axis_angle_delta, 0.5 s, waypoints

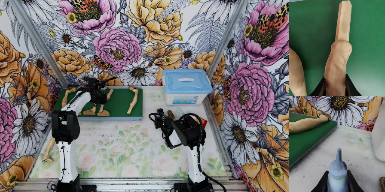R 450 -143 44, 92 33 -22, 36 -93 8, 29. L 545 236 83, 43 -16 -89, -20 -98 8, 29. Camera -104 -49 901, 65 -1 -76, -1 -100 0

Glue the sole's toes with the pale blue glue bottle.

right position: 0.8 -0.4 -0.1; rotation: 0.62 -0.58 -0.53 2.0; gripper: 2.6
left position: 2.4 0.9 -1.6; rotation: 0.44 -0.87 0.23 5.2; gripper: 0.0
